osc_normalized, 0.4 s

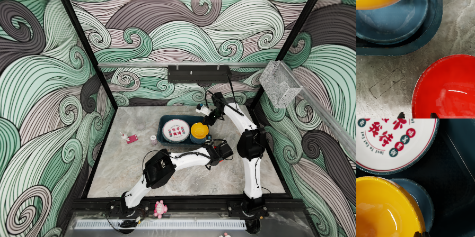R 462 -115 143, 13 46 -88, 84 -52 -15, 3. L 275 -126 81, 57 -7 -82, -2 -100 7, 25. Camera -125 53 884, 65 0 -76, 0 -100 0

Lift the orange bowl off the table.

[-0.006, 0.016, -0.146, 0.036, 0.067, -0.004, 1.00, 0.018, -0.002, -0.030, -0.004, -0.007, 0.002, 0.44]
